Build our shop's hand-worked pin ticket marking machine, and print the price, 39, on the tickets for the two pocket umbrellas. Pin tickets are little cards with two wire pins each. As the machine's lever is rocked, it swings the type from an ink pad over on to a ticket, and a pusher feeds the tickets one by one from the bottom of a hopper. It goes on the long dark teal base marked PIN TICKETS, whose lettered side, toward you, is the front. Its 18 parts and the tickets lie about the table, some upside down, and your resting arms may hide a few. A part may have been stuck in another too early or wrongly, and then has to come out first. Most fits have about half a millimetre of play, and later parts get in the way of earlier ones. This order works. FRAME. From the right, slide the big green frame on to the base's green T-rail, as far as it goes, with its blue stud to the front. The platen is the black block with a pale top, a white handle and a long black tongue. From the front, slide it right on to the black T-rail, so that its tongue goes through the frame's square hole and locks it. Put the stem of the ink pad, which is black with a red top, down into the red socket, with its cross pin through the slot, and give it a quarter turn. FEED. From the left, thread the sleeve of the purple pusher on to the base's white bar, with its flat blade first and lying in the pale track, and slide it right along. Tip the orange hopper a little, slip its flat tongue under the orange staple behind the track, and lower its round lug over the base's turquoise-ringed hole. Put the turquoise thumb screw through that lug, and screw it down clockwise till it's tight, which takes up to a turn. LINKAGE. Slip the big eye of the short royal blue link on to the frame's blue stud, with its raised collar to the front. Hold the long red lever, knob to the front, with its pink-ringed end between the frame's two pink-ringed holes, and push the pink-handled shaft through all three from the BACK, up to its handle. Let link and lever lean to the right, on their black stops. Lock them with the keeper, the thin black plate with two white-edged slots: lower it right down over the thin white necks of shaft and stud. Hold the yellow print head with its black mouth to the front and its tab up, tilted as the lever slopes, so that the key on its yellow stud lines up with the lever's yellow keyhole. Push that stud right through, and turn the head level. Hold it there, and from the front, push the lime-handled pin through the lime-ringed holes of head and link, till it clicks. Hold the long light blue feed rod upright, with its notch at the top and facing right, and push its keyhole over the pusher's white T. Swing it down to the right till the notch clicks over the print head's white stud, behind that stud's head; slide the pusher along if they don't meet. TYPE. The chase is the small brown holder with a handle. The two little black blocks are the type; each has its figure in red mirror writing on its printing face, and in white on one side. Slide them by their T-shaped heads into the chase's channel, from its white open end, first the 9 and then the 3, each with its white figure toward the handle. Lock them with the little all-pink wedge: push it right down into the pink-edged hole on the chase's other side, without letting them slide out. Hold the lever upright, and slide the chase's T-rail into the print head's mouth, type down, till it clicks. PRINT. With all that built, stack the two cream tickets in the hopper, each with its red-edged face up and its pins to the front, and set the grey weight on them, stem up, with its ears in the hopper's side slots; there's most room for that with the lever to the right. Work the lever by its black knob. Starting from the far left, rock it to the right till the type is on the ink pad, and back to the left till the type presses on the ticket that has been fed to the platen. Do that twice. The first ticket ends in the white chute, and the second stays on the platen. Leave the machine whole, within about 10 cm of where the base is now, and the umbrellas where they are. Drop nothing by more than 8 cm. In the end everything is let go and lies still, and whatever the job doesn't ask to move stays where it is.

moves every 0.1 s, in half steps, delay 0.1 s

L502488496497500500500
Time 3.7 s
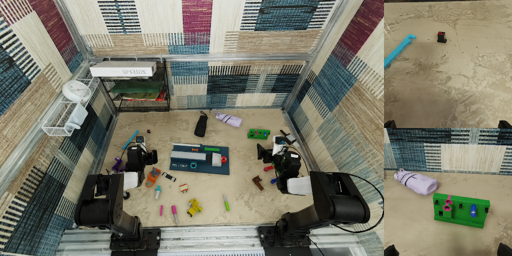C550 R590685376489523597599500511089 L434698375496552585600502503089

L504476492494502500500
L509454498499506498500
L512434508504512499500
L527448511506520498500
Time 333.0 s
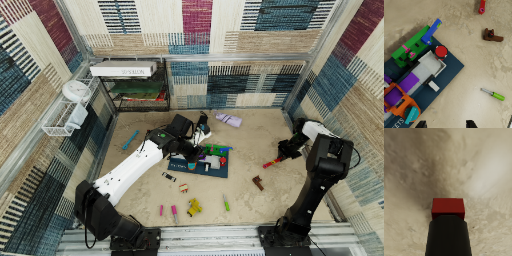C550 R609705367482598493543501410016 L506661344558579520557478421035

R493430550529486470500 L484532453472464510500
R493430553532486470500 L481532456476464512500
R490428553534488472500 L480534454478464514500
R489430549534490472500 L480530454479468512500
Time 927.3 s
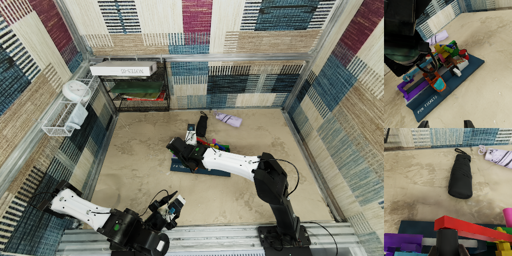C550 R495678375507554584600499493017 L484660304557528577568537436030

R486516512507510502500
R488516510508510501500
R489514509510510502500
R491510511510510502500
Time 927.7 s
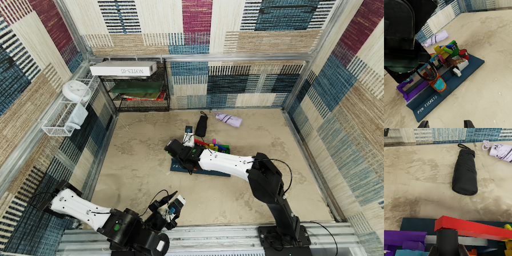C550 R493681375507554584600499492017 L484660304557528577568537436030

R491510511510510502500
R491510511508510501500
R491512511508510501500
R489516509508508501500
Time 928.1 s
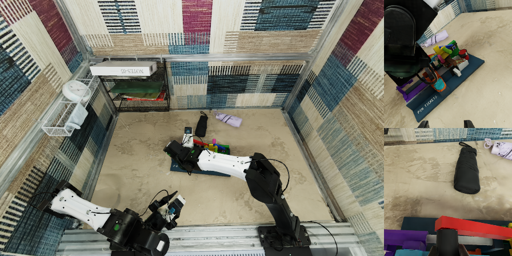C550 R492683376507554584600499492017 L484660304557528577568537436030

R489516509508508501500
R491514508508508501500
R491514508508508501500
R494512508506508500500
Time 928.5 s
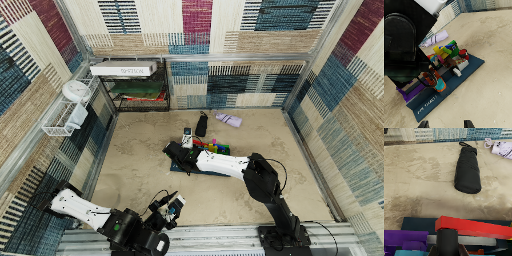C550 R491684376508553584600499491017 L484660304557528577568537436030

R492512506506506500500
R492512506506506500500
R492512506506506500500
R494510505504504502500
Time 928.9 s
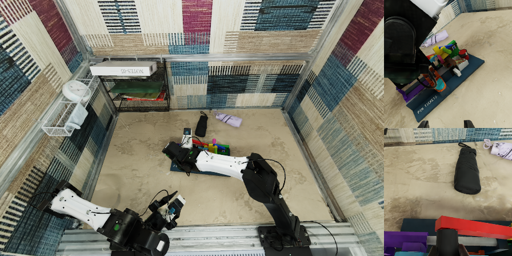C550 R491684376510552585599499489017 L484660304557528577568537436030

R494510505
R494510502
R494510502
R494508500
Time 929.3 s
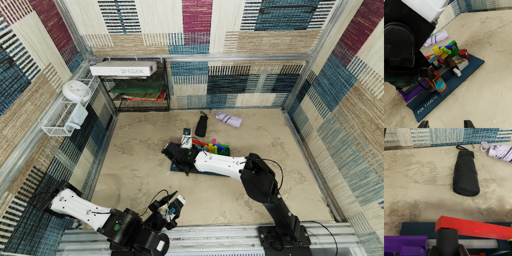C550 R491684377511550586599499488018 L484660304557528577568537436030

R494508500
R494508500
R494508500
R494508500
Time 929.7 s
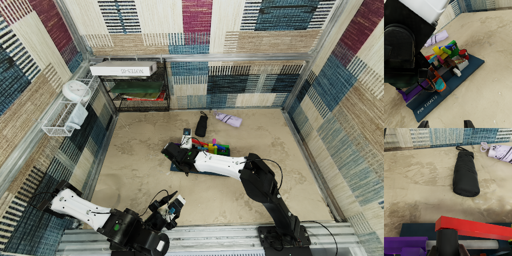C550 R491684377511549586599500487018 L484660304557528577568537436030

R496506498
R496506498
R496506498
R496506498
R497506497
R497506497
R499506498
R499506498
R497506497
R499506498
R506496498496498498500
R513484497
R527462498
R540440495
R555422490
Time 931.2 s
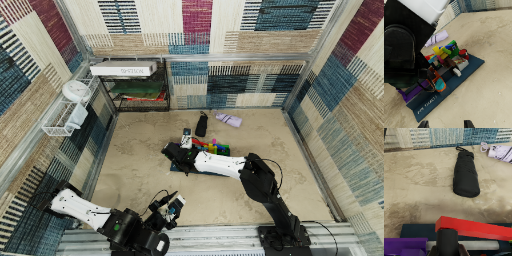C550 R491684377510551586599501488017 L484660304557528577568537436030

R569404489
R578402489503504495500
R584400491509508492500
R581412494511510491500
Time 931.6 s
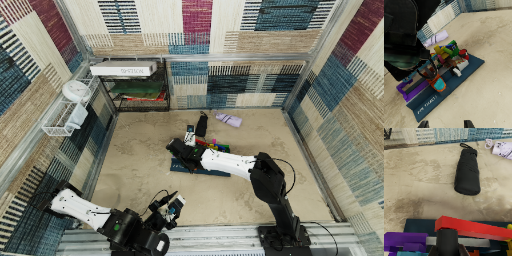C550 R494678375503555583600504493018 L484660304557528577568537436030

R580420495511512488500
R572430499511514488500
R567438501510514487500
R564440501510514487500
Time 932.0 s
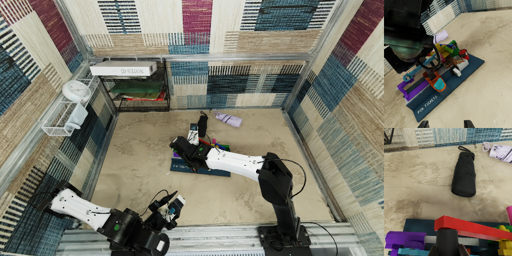C550 R496676374502555583600505494018 L484660304557528577568537436030

R564440501510514487500
R562438502511514488500
R562438502511514488500
R559442502511514488500
R549452503511512488500
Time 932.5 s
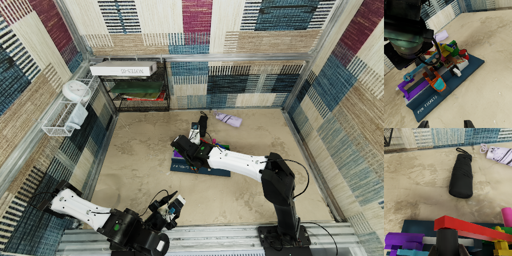C550 R500672374504555583600504493018 L484660304557528577568537436030

R534472503509512489500
R515486503508508494500
R505494503507506496500
R503496503506504500500
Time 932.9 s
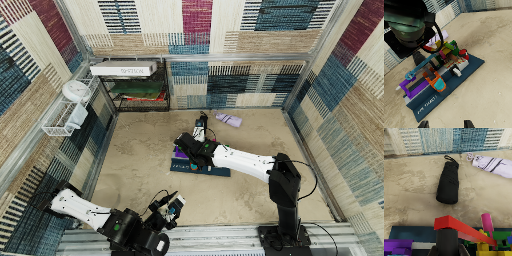C550 R504669374509553584599499490018 L484660304557528577568537436030

R501496504
R498498504
R497500503
R495500504
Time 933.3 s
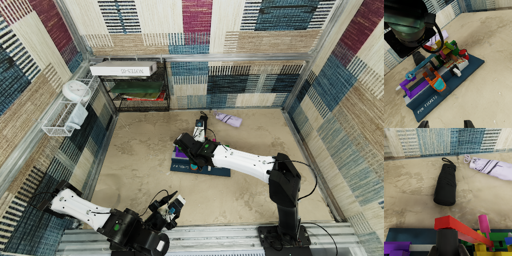C550 R505668374510552585599499489017 L484660304557528577568537436030

R495500504
R497500503
R496500501
R496500501
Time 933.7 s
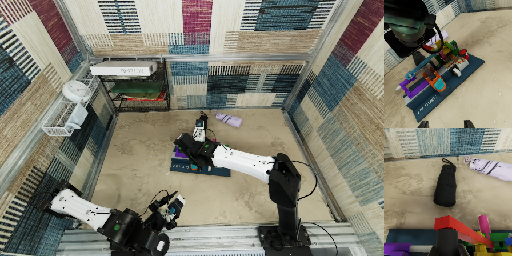C550 R504668375510551585599499489017 L484660304557528577568537436030

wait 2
R483508501
R469518503
R449534504
R439546505
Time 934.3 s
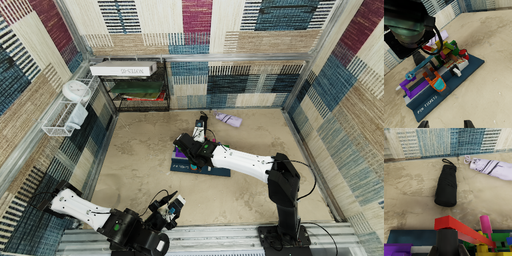C550 R502670375510551585599500488017 L484660304557528577568537436030

R446542504
R457536502
R466532500
R473524499
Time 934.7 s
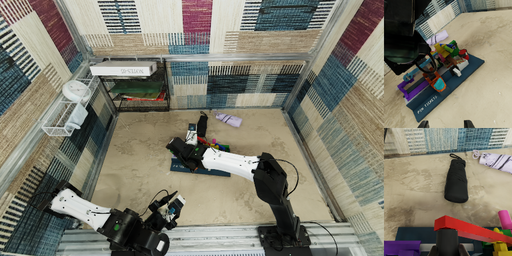C550 R496676376511550586599500488017 L484660304557528577568537436030

R473524499
R476522499
R477520498
R477522498
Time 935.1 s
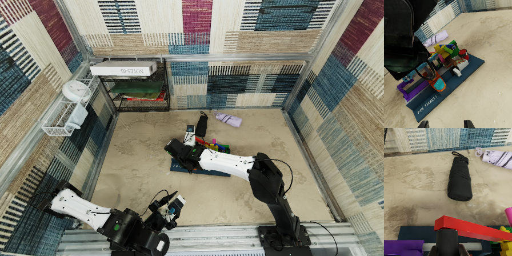C550 R494678376511550586599500487017 L484660304557528577568537436030

R477522498
R476524497
R476526497
R478528495
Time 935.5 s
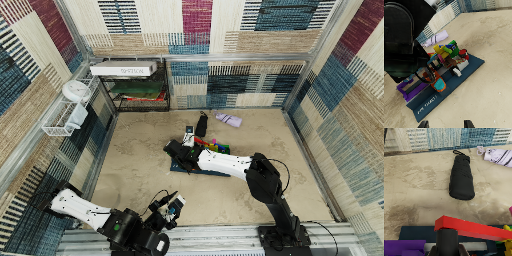C550 R493680376511550586599501487017 L484660304557528577568537436030

R481524496
R483518496
R485514494
R486514496
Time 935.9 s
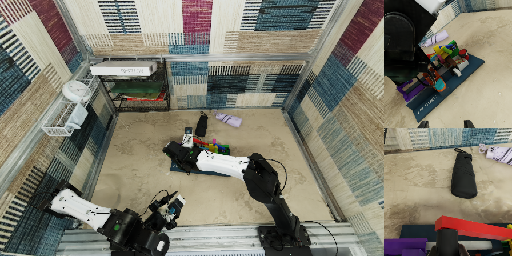C550 R492681376511550586599501487017 L484660304557528577568537436030

R486514496
R489510496
R492508496
R495504497
